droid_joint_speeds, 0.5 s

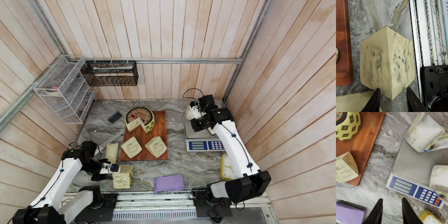R joints 13 80 88 -71 -4 -8, 308 -226 258, 42 17 -89, 36 -93 -1, 25. L joints 3 56 37 -75 29 99, 111 229 95, -5 -49 -87, -100 9 1, 40. Camera -114 -66 890, 63 -2 -77, -2 -100 0

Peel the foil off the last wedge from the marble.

[0.00, 0.00, 0.00, 0.00, 0.00, 0.00, 0.73, 0.00, 0.00, 0.00, 0.00, -0.01, 0.00, 0.64]
